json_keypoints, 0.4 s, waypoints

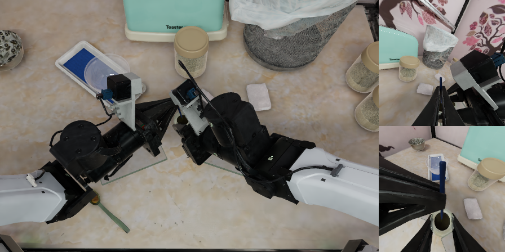R 279 -1 120, 57 57 -59, 71 -70 1, 34. L 289 25 177, 69 -73 -1, -67 -64 38, 2. Camera -2 1 695, 43 -2 -90, 2 -100 3
{"right": {"points": [211.0, -69.4, 191.1, 260.2, 18.3, 120.3, 298.6, -19.6, 120.6]}, "left": {"points": [206.9, 112.5, 178.8, 281.7, 18.0, 181.6, 296.7, 32.3, 173.1]}}

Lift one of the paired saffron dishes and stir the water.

{"right": {"points": [210.7, -69.7, 190.3, 265.0, 13.3, 119.9, 293.3, -14.6, 120.1]}, "left": {"points": [219.4, 123.7, 206.7, 294.5, 29.5, 208.4, 307.9, 42.2, 200.9]}}
